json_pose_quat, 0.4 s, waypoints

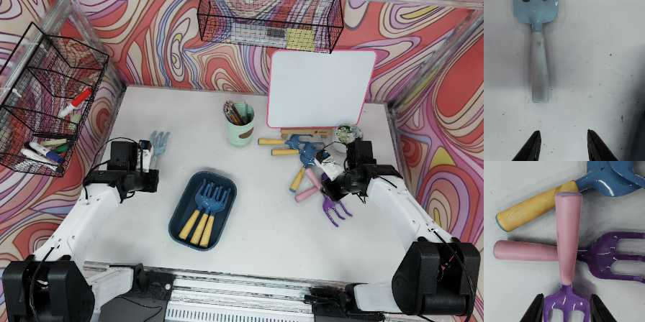R 333 -251 80, 21 17 -96, 61 -80 -1, 39. L 301 320 97, 39 0 -92, -1 -100 0, 42. Camera 35 18 857, 42 2 -90, 9 -100 2
{"right": {"position": [0.333, -0.251, 0.080], "rotation": [0.048, -0.939, -0.316, -0.129], "gripper": 0.039}, "left": {"position": [0.301, 0.320, 0.097], "rotation": [0.001, -0.980, 0.006, -0.199], "gripper": 0.042}}

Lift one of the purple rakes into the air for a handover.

{"right": {"position": [0.347, -0.246, 0.038], "rotation": [0.050, -0.937, -0.315, -0.141]}, "left": {"gripper": 0.043}}
